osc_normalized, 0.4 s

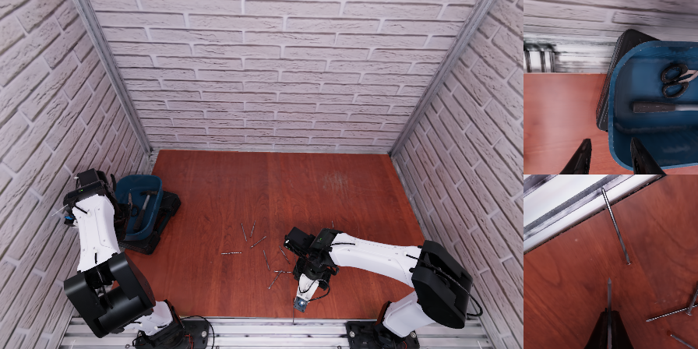R 133 -93 44, -13 5 -99, 46 89 -1, 2. L 249 483 166, 13 21 -97, 99 2 13, 36. Camera -106 74 887, 63 -2 -78, 0 -100 3

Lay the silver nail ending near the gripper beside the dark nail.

[0.080, -0.056, 0.045, -0.047, -0.007, -0.275, 1.00, 0.000, 0.000, 0.000, 0.000, 0.000, 0.000, 0.19]
